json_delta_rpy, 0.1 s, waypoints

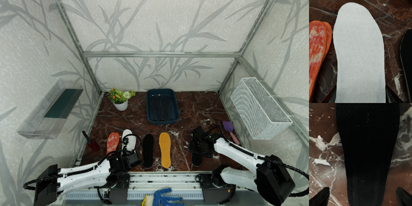R 159 -224 43, 11 -1 -99, -27 -96 -2, 93. L 154 225 66, 67 9 -73, 10 -99 -3, 57. Camera -119 57 878, 64 0 -77, 0 -100 0

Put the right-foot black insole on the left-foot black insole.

{"right": {"position": {"x": 15.1, "y": -9.2, "z": 2.4}, "rotation": {"roll": -2.7, "pitch": -4.4, "yaw": -0.3}, "grip": 1.00}, "left": {"position": {"x": -2.0, "y": -4.0, "z": -6.0}, "rotation": {"roll": -0.2, "pitch": 1.0, "yaw": -1.6}, "grip": 0.49}}
